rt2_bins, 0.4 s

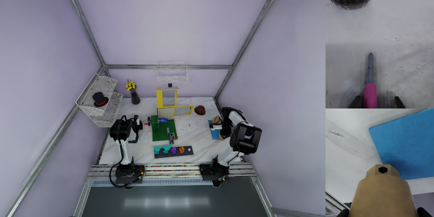R 239 -433 91, -21 -19 -96, 91 -39 -12, 65. L 420 298 13, 91 -2 -41, -2 -100 0, 33. Camera -126 80 892, 62 -2 -78, -2 -100 1

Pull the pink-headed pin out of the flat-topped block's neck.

0 127 128 128 128 129 128 115 128 128 128 128 128 128 165
